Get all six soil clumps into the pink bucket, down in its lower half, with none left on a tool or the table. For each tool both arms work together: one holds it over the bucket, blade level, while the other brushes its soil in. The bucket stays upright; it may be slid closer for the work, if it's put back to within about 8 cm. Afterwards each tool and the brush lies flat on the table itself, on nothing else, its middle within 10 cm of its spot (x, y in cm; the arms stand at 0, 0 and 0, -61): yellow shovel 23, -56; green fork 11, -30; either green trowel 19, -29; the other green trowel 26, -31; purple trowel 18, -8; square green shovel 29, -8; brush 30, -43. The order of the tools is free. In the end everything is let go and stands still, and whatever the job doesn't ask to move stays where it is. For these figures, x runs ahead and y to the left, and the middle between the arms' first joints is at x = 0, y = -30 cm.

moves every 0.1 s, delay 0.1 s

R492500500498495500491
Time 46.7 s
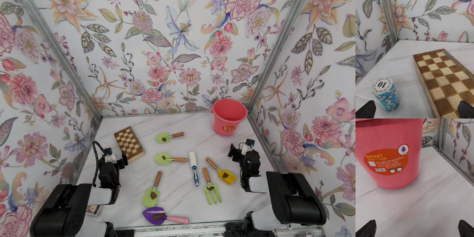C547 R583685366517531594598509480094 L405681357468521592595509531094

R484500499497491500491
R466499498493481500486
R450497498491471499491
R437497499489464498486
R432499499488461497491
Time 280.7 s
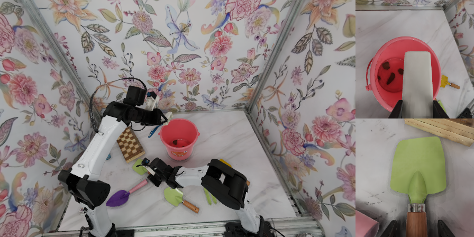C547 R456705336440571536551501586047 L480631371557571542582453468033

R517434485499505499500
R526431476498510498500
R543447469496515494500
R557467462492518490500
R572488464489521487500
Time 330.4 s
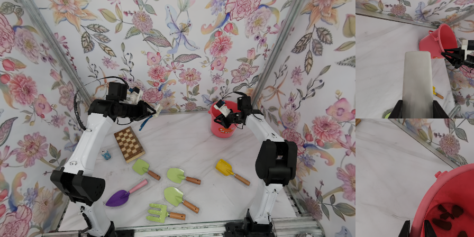C547 R550664399440563550564500577018 L467626378564561547575436482033

R499497500501499503521
R499497500500499503500
R499497500
R499498500
hold
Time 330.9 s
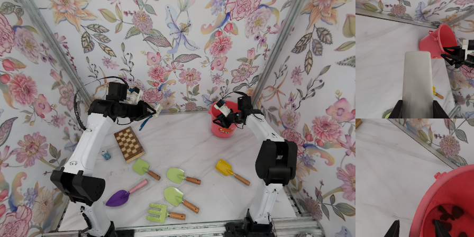C547 R550664399439562550564501577040 L467626378564561547575436482033

hold
hold
hold
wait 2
R501494500 L507506497501501502490
R502487499 L513512495502502504490
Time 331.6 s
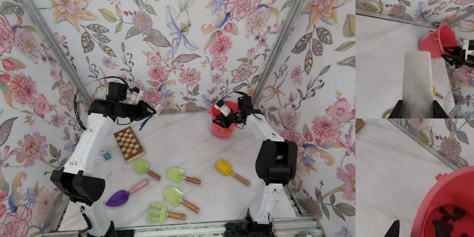C547 R550663399438561549563502578040 L467626378564561547575436482033

R504469497 L528526489505505508490
R505454494 L541533482509508512490
R507449491 L548531479514510513490
R507452487 L548524482518510513490
R508474483495499500500 L544521487521509512490
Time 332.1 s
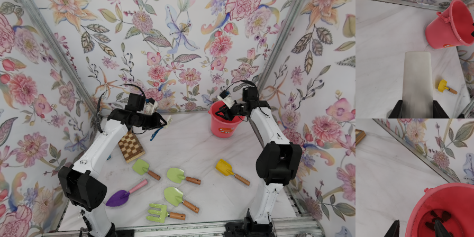C547 R552646400438558553564498577040 L481643373560569541580446475033

R508492481493499500500 L542522489522508512490
R505507484492499500500 L542524490522508511490
R502507488495498500500 L543524490522508510490
R499503493498498499500 L544523490523509509490
R498502495 L545527491523509509490
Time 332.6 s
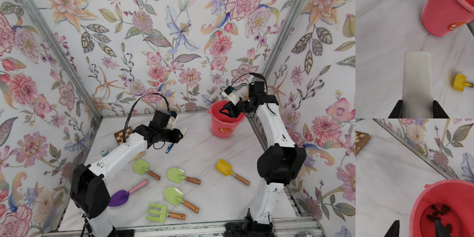C547 R555641396438560551564502576040 L500659366554571545582466454033

R499501496 L545534492522509509490
R499501497 L545541494521509509490
R499501497 L544546493520509509490
R499500498 L544546493520509508490
R499500498 L542545493519509507490
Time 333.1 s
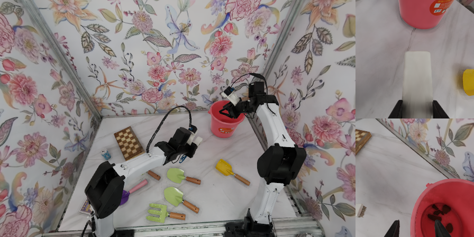C547 R555642396438561550563502577040 L519675361554567552576488436033

L540545493519509506490
L528545496515506504490
L517545498512504502490
L507533502508501500490
L502522504506500499490
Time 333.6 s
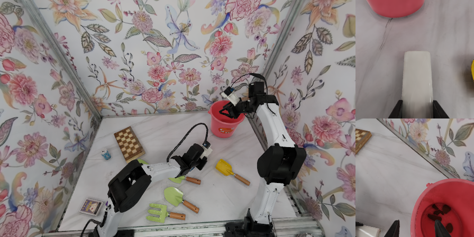C547 R555642396438561550563501577040 L532696357554563555569504427033

L502508502505500499490
L502501501504500499490
R500497500 L500502499503499500521
R500497500 L499504498502499501521
R501497500 L498506497501500501519
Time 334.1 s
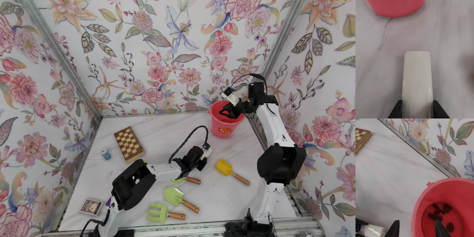C547 R555642395438561549563502577040 L533698359556560558569506428043

R501497500 L498507496
R500497500 L498508496
R500497500 L499506496
R500497500 L499504498
R500497500 L499504498
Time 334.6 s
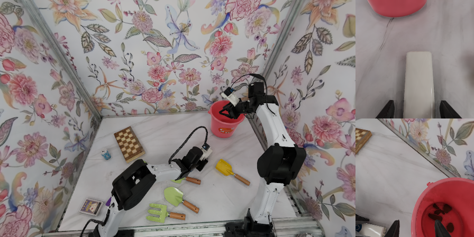C547 R555642395438561549563502577040 L532699359555560558569507428053

R500497500 L500503499
R501497500
R501497500
R500497500
R500497500
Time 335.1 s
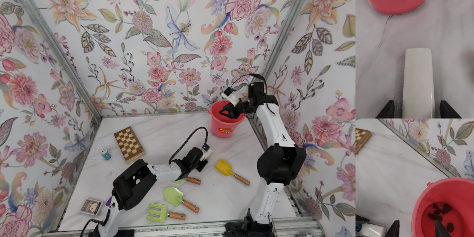C547 R555642395438561549563502577040 L532700359555560558569507428053

R500498500
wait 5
L499490499
L497481498
L493461493
L489439489
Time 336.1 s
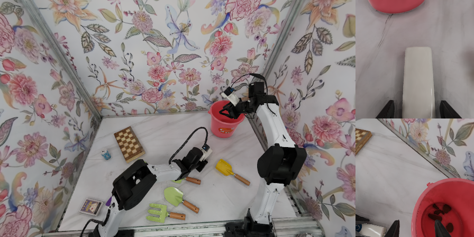C547 R555642395438561549563502577040 L532700358554561558569507428053

L486419485
L483411482502500498500
L483429483
L483450485
L488473491
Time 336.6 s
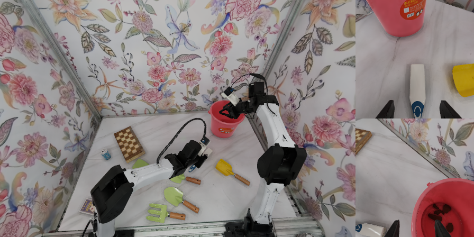C547 R555642395438561549563502577040 L528675353556558559568507427053

L491484494
L494486497
L496482499
L497480499
L498479500501499497500
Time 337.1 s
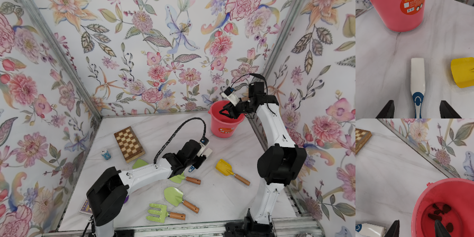C547 R555642395438561549563502577040 L526675351554562557568508427053

L499480500502499497500
L500482500502499497500
L500490500
hold
L500504500
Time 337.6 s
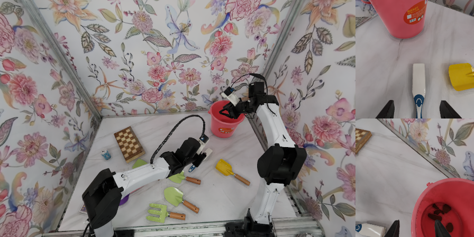C547 R555642395438561549563501577040 L525669351555559559569508428053

L500504500
L500504500
L500503500
L500503500
L500503500
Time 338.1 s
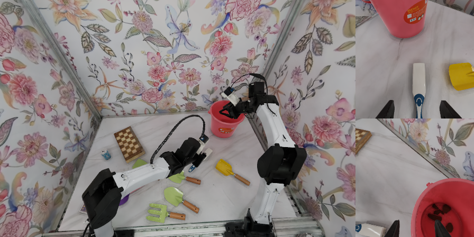C547 R555642395438561550563501577040 L525669351555560559569508428053

L500503500
L500503500
L500503500
L500503500
L500503500
